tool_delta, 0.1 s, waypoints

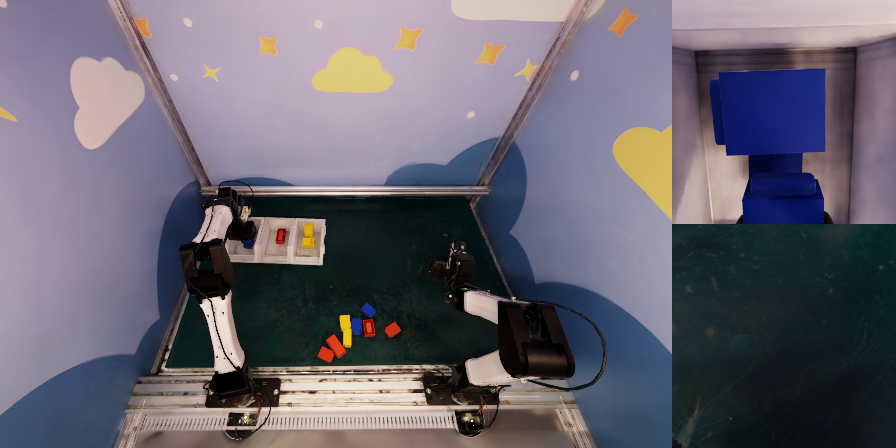R 393 846 486, 20 62 76, 97 1 -26, 97. L -344 844 611, 2 97 24, 100 -1 -6, 31. Camera 908, 0 78 63, 100 0 0

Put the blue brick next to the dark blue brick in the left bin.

R501500500500500500500 L501500521500499500469
